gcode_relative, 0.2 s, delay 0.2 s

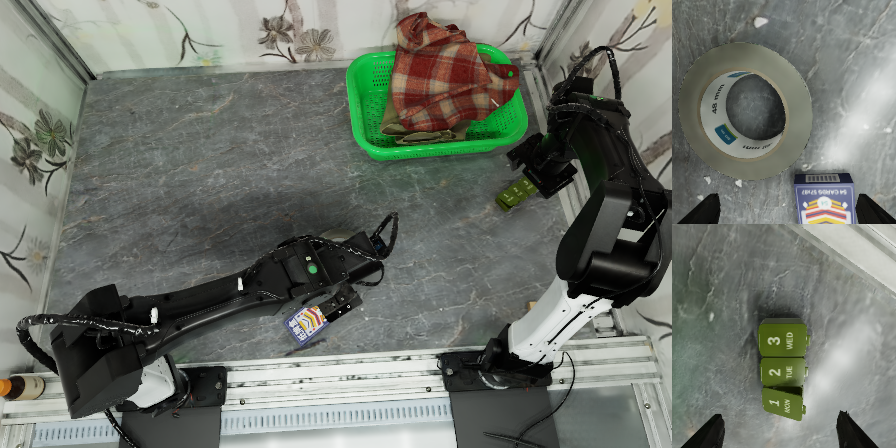R 362 -421 88, 6 -7 -100, -86 -51 -1, 69. L 174 -5 93, 23 -13 -96, -87 -48 -15, 85. Camera -13 -8 865, 36 -1 -93, -6 -100 -1

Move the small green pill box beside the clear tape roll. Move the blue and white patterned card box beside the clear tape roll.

T1 G91 G1 X0.0 Y0.0 Z0.0 A0.0 B0.0 C0.0 S69.9
T2 G91 G1 X-8.8 Y6.5 Z-1.5 A0.3 B1.5 C1.2 S85.8
